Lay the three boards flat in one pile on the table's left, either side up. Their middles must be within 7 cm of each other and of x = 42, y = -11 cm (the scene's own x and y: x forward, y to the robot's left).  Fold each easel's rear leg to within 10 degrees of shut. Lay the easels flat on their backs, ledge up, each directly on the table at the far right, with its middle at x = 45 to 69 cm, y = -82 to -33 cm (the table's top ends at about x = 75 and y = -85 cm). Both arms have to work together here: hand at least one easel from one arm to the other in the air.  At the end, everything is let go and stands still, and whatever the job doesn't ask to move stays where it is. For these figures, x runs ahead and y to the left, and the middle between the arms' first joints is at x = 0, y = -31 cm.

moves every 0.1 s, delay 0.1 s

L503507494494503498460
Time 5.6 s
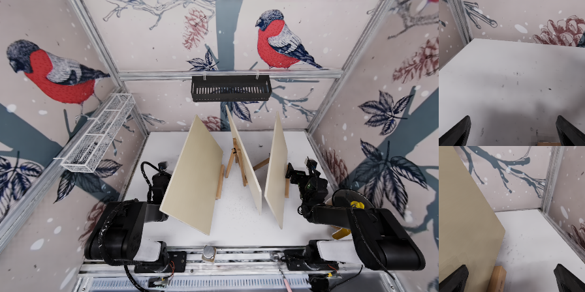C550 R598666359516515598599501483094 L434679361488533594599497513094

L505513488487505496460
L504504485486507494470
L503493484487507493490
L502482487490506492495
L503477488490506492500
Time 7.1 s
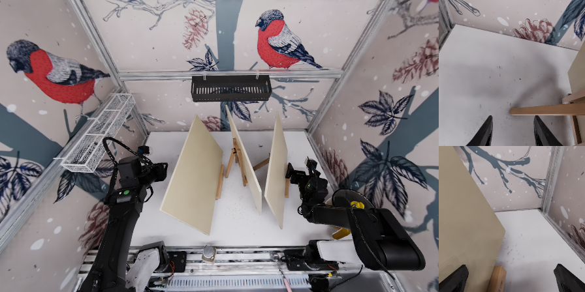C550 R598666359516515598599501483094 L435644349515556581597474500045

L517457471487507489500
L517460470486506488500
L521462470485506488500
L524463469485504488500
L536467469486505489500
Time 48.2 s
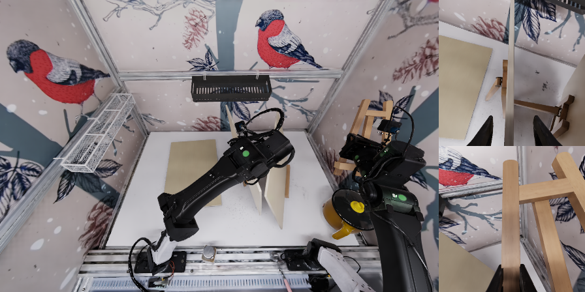C550 R614599346527514595595512471018 L523617346497561579595478521044

L498502500499502502500
L498502500
L498500500
L498497500
L498497500
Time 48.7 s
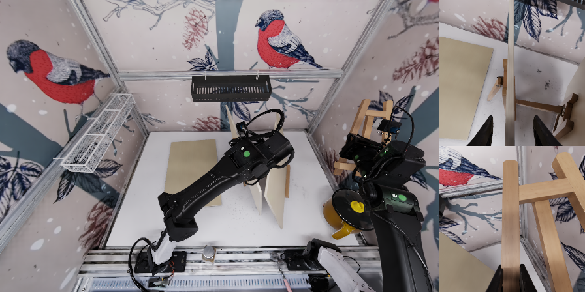C550 R614599346527514595595512471018 L523618346496561579596481520044

L498497500
L498497499
L499497499
L500497499
L500497500
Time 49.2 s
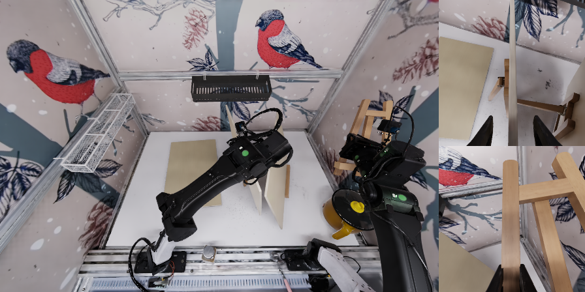C550 R614599346527514595595512471018 L522618346497562578596481519044

L501499500
hold
L501499500500500500460
L500499500500500500460
L500499500500500500479
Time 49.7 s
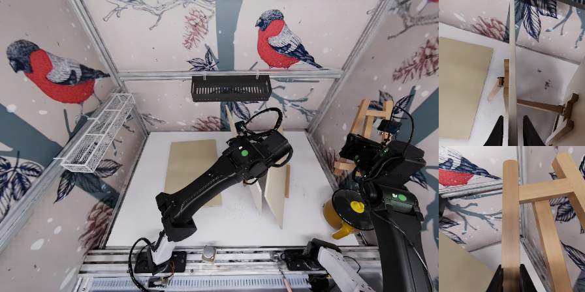C550 R614599346527514595595512471018 L522618346497562579596480519015

L501500500500499500493
L501500500500499500493
L501501501500499500493
L501502502
L501502502
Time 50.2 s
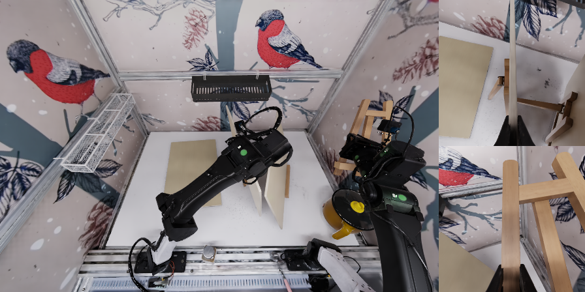C550 R614599346527514595595512471018 L522617346498563578596480519008

L503490506508497497493
L504479510514495493493
L501471511519494492493
L495461509522493490493
L490462504520494492493
L486462499517496494493
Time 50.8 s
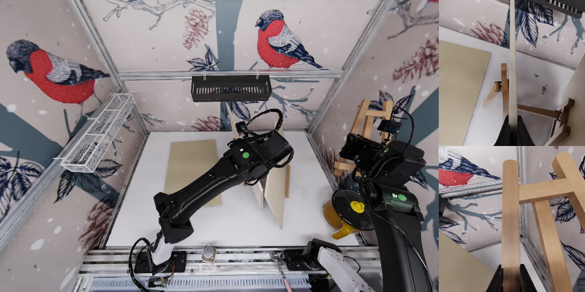C550 R614599346527514595595512471018 L523617348497556582595477520008

L487464498513497494493
L490466497511498494493
L493468499510497494493
L494471499510498494493
L494472499509498494493
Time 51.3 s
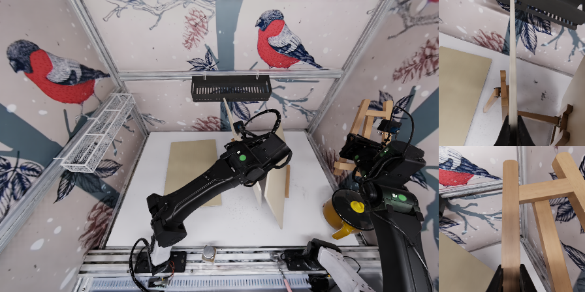C550 R614599346527514595595512471018 L521615348496552585595476520008

L494472498509498494493
L493475498508498495493
L494481499506498496493
L496490501504498498493
hold
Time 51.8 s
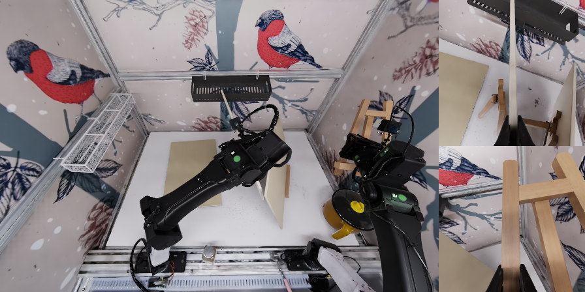C550 R614599346527514595595512471018 L519606347497544590593468519008

L503507501
L504508501
L503507500
L503505500
L503505500
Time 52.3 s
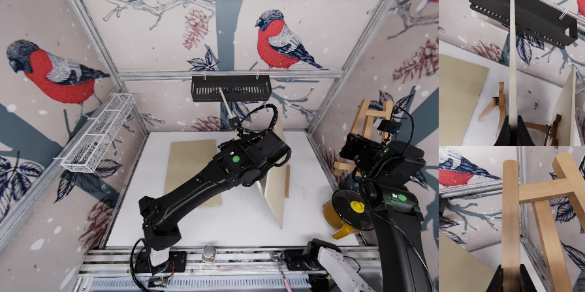C550 R614599346527514595595512471018 L519607347496544590593468519008

L503504500
L503504500
L503504500
L503504500
L507495493501508505493
L511485486504514510493
L512472474507521514493
L507457464509524514493
L497442460512524511493
L491435460513522509493
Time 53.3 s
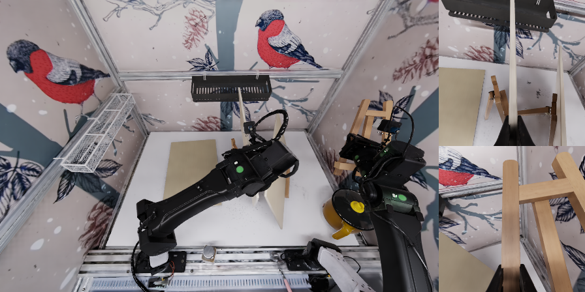C550 R614599346527514595595512471018 L525605339508541591599485498008

L484434463513520506493
L480436464513519504493
L471435466510518495493
L463431466508518487493
L451433470502517476493
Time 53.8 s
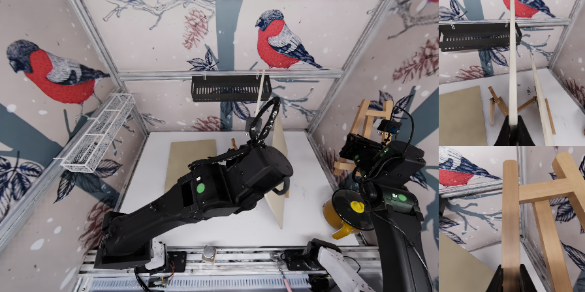C550 R614599346527514595595512471018 L520585324529531590596494471008

L446436473498517468493
L441449481495514466493
L438463487493512468493
L440479494493507473493
L446489495493506478493
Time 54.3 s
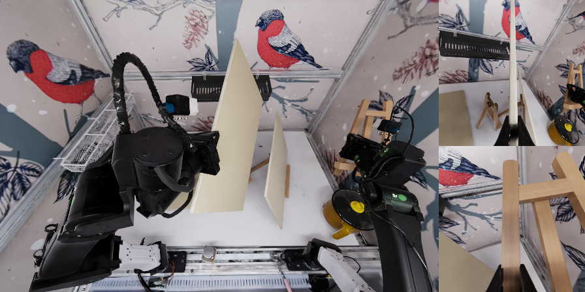C550 R614599346527514595595512471018 L494565318547520586585464462008

L459496495494505482493
L467499495495506485493
L477499494497506486493
L482497493498507487493
L488495492500507487493
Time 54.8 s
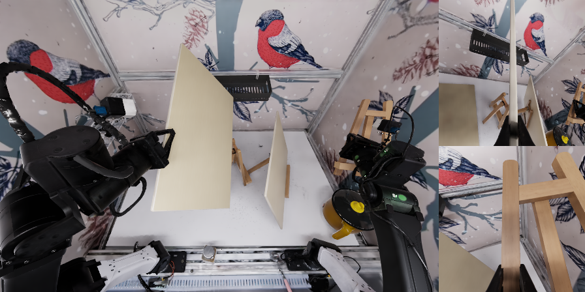C550 R614599346527514595595512471018 L469568321540521589583449475008

L491493492502507487493
L494494493503508488493
L496494495505508489493
L497497500507508489493
L499499504508508489493
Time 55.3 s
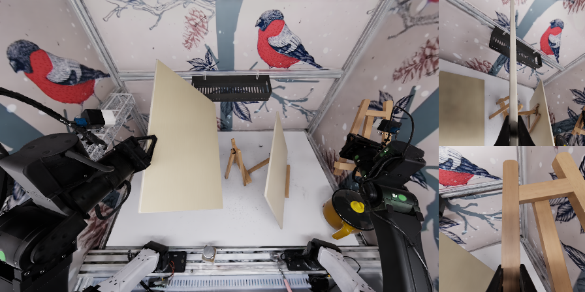C550 R614599346527514595595512471018 L457575322531526591580442489008

L499506510509509489493
L499511515510509489493
L500518521510510488493
L501521523511511488493
L501522526512512488493
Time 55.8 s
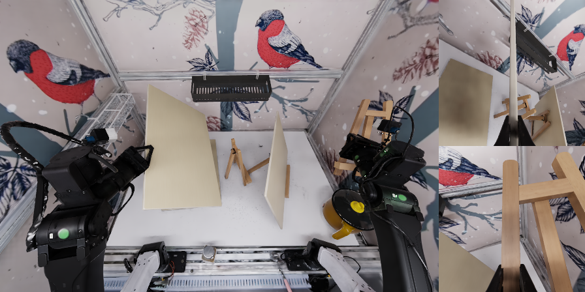C550 R614599346527514595595512471018 L447594330527530591573432501008

L500521527514512488493
L500521528515513488493
L499522528515513488493
L499520527515513488493
L499520526515513488493
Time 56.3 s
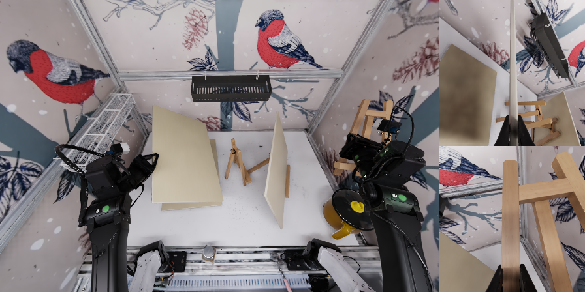C550 R614599346527514595595512471018 L440620342531529590561421504008

L500519524514513489493
L500518522514514490493
L500514520514514491493
L500513518514515491493
L500514516512515490493
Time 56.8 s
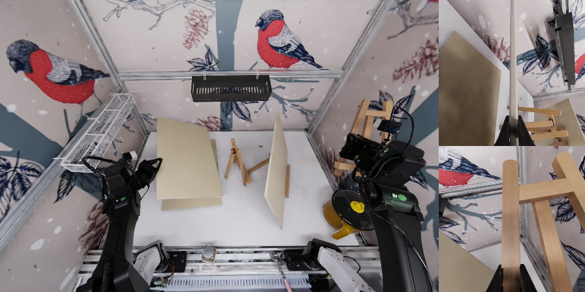C550 R614599346527514595595512471018 L435644354537525589548412505008

L500515514511516489493
L498518514508517489493
L496520514507517489493
L498517509507514491493
L500512505508512493493
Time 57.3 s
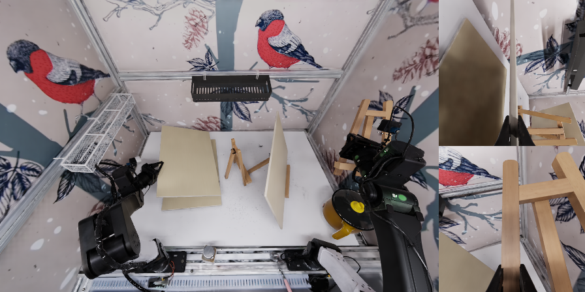C550 R614599346527514595595512471018 L429664362545523586534406507008

L504504500510510495493
L506503496510510496493
L508508493508510495493
L510513491506510494493
L511519489503509493493
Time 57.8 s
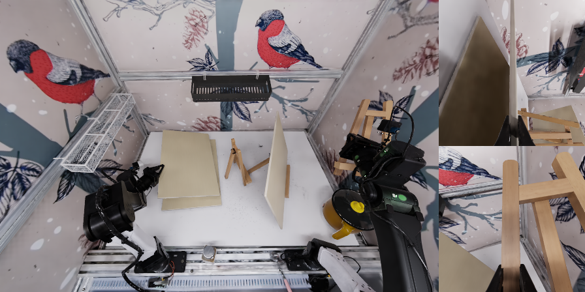C550 R614599346527514595595512471018 L426676365547519586528404506008

L511521487500509492493
L512515487498509493493
L512510487498509494493
L513507487498509496493
L513507487498509496493
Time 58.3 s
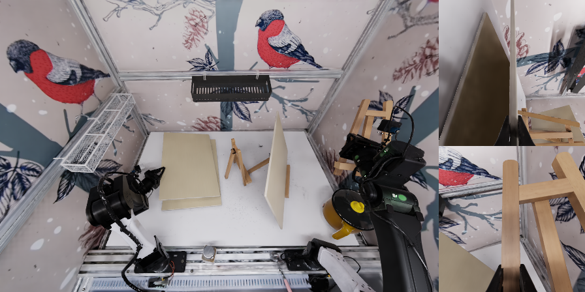C550 R614599346527514595595512471018 L426680366548516587525403504008

L513507487498509496493
L513507487498509496493
L513506487498508496493
L512505489498508497493
L511504491498507497493
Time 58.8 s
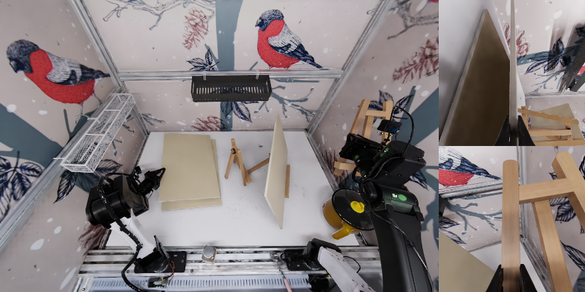C550 R614599346527514595595512471018 L426680364549515586524403504008

L508503494498506497493
L505502496498504498493
L502502498498501498493
L500501500
hold
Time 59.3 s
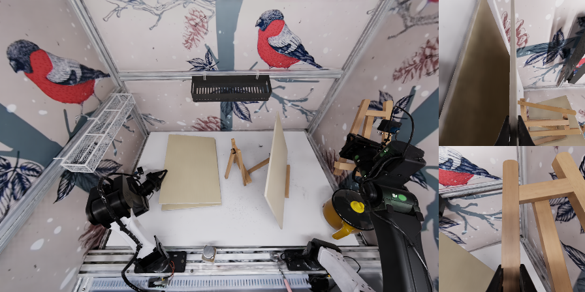C550 R614599346527514595595512471018 L429681362555515582522403503008

hold
L499511499496499506537
L498522498494498513537
L497523499495498521525
L494515502500498528500
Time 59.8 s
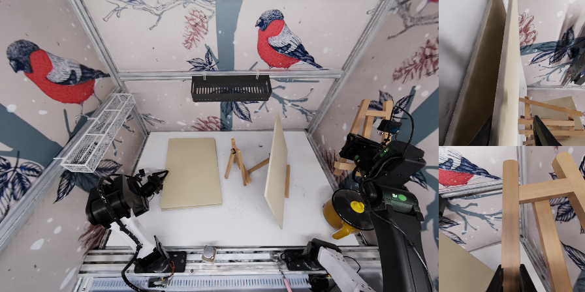C550 R614599346527514595595512471018 L430687360555522580524403510044

L493509505503498531500
L492507508504498532500
L493506508504500531500
L495505507504501529500
L490505504502502522500
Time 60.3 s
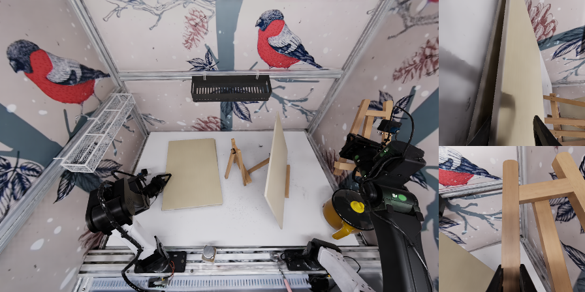C550 R614599346527514595595512471018 L431692359549538578552415510044

L484504501501502516500
L474500498498501509500
L466496495496499505500
L462485495495495505500
L467473497495494506500
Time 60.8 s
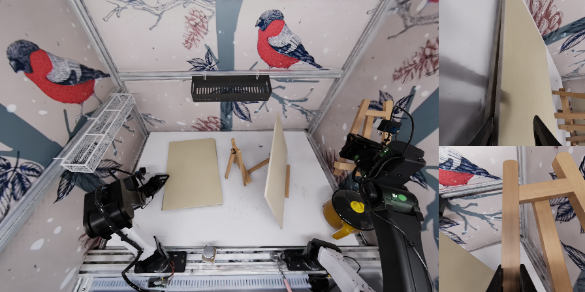C550 R614599346527514595595512471018 L425692358549543576557418510044

L497460498496497509500
L521455498496499513500
L540456494496501514500
L550460492495502513500
L548465490494500513500
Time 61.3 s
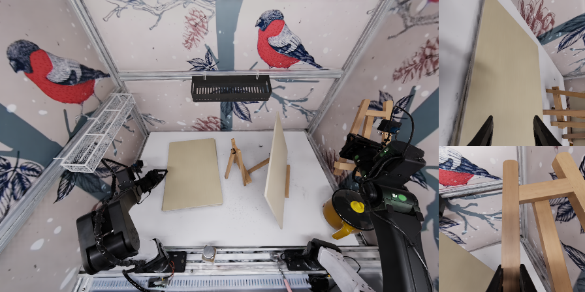C550 R614599346527514595595512471018 L432674356547549574564424510044

L546467490493498513500
L544462492495498513500
L542455495498497514500
L542452495501497514500
L542452494502497514500
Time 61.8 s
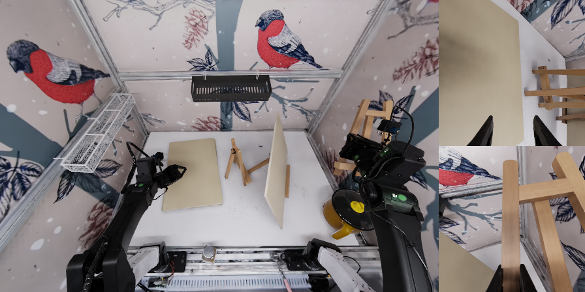C550 R614599346527514595595512471018 L458660350549558565574433505044

L543452493503497513500
L543451494504496513500
L544450493505496512500
L544451494505496511500
L545455494505497511500
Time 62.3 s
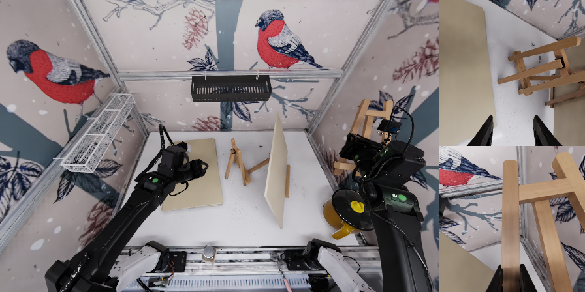C550 R614599346527514595595512471018 L484641343549563560581442494044

L546456493505497511500
L548456491506498510500
L549456490507498510500
L549460490507498509500
L549464491508498508500
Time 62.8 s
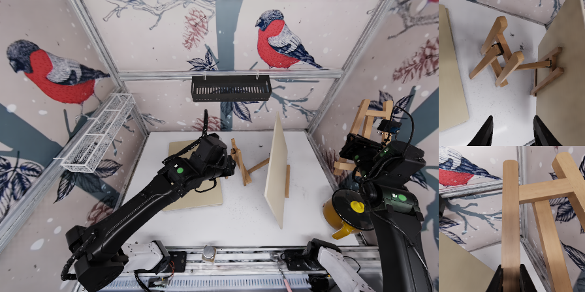C550 R614599346527514595595512471018 L512626335550567555586451482044

L550471491508498507500
L552475490508499506500
L546478493508499502500
L538479496508499499500
L517484502507497498500
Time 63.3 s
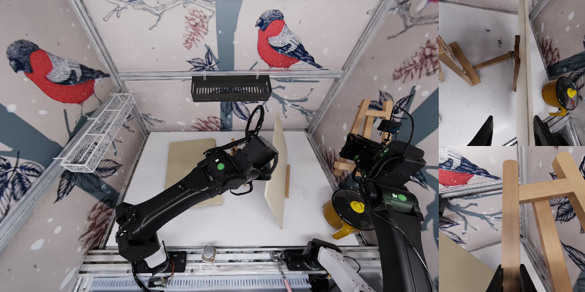C550 R614599346527514595595512471018 L539618326551568552586457471044

L505484506507495498500
L498485508507494498500
L497485509507494498500
L498485508507495498500
L499485508507495498500
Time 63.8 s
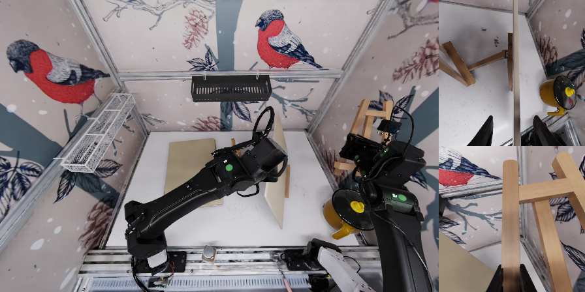C550 R614599346527514595595512471018 L540618326551568553586458471044

L499486507506496498500
L500490506504497498500
L500496505503498499500
L501499503
L502500502
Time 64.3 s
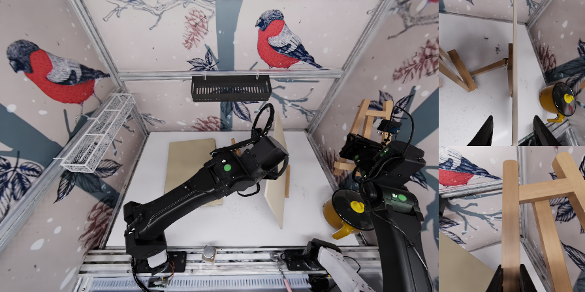C550 R614599346527514595595512471018 L540614328550564558586458472044

L502502500
L501503499
L501503499
L500504499
L500503499
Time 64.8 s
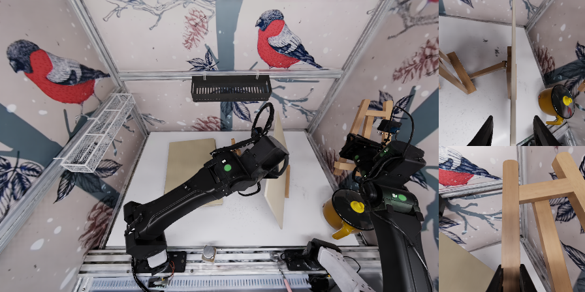C550 R614599346527514595595512471018 L540613328550563559586457472044

L500503499
hold
hold
hold
hold
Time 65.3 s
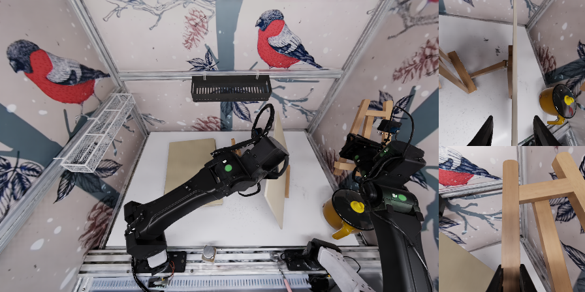C550 R614599346527514595595512471018 L540614328550563559586458472044

hold
L509503505500501499500
L517506512501502497500
L522513518501502498500
L523518522
L517521523501501501500
L512522523500499503500
L506513517
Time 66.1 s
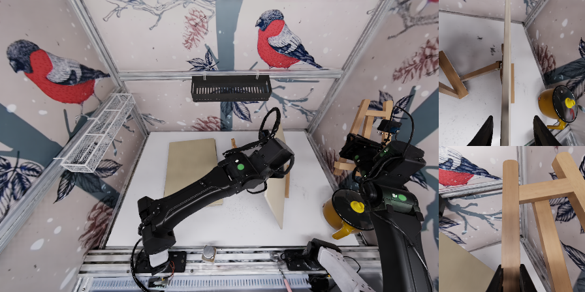C550 R614599346527514595595512471018 L548621333551564558586457471044

L503504511
L500495508
L499490507502500498500
L499491507
L498490507502500498500
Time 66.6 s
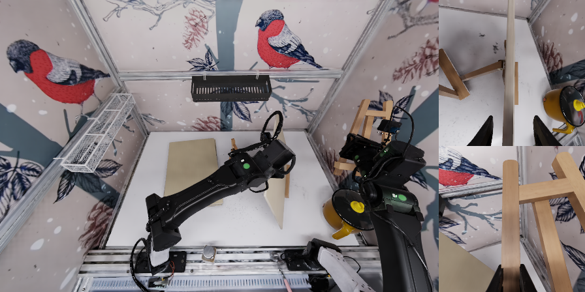C550 R614599346527514595595512471018 L549626335549566557587460472044

L499492506
L499494503
L500497501
hold
hold
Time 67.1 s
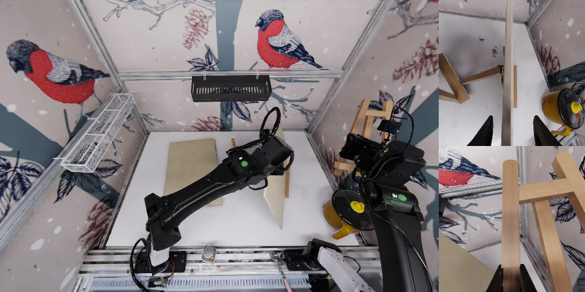C550 R614599346527514595595512471018 L549623336550564558586459471044

L500500500500500500460
L500500500500500500460
L500500500500500500479
L500500500500500500494
L500500500500500500493
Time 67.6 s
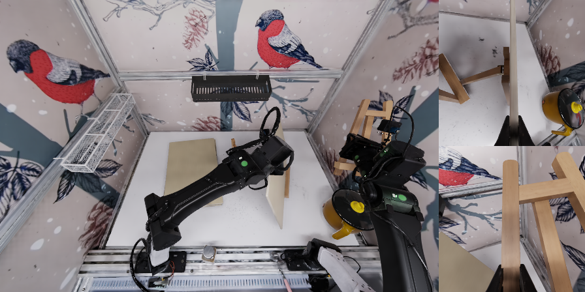C550 R614599346527514595595512471018 L549623336550564558586459471008

L500500500500500500493
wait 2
L502488501502499497493
L503477502503499494493
L505466502505499491493
L507456503506499488493
L507457503507499488493
L506462503506499488493
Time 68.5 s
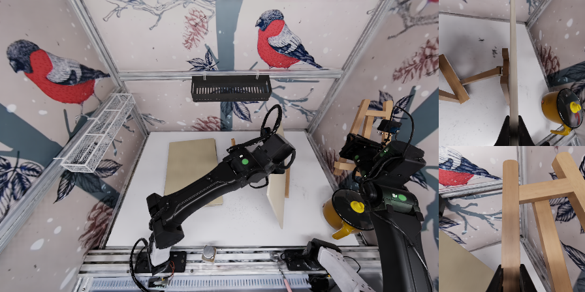C550 R614599346527514595595512471018 L549621337550564558586458471008

L504471502505499490493
L504475502505499492493
L504475502505499491493
L504475502505498491493
L504475503505498491493
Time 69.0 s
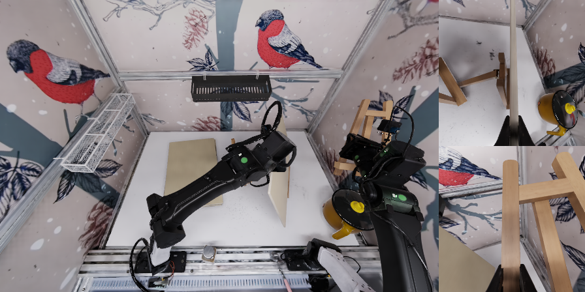C550 R614599346527514595595512471018 L550618337552563558585457471008

L503476503505498492493
L502478503504498493493
L501484503503498494493
L500491501502499497493
L499497499
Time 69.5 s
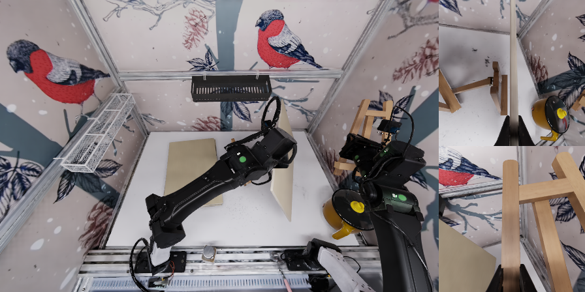C550 R614599346527514595595512471018 L551613338555557562583453470008

L498500498
L498501498
L498501498
L498501498
L498501498
L498501498
L498501498
L499502498
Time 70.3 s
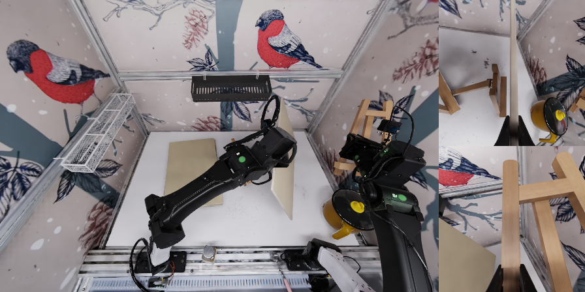C550 R614599346527514595595512471018 L551612338555556562583452470008

L500503499
L500503499
L500503499
L500503499
L500489495498501492493
L500473490496502483493
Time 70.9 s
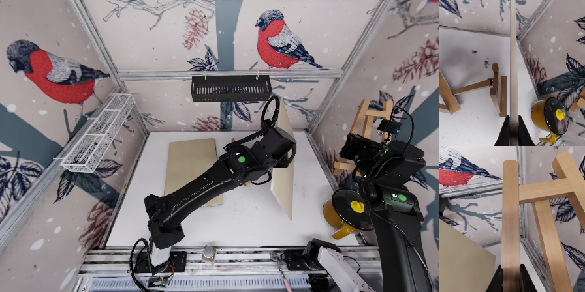C550 R614599346527514595595512471018 L551613338555556562583452470008

R500510510494501500490 L485457485495503474493
R500521519489502500490 L472443484496503468493
R497533533483501501490 L455442485496502467493
R496539540479500501490 L444445491497499468493
R494539541478499500490 L441456495497498471493
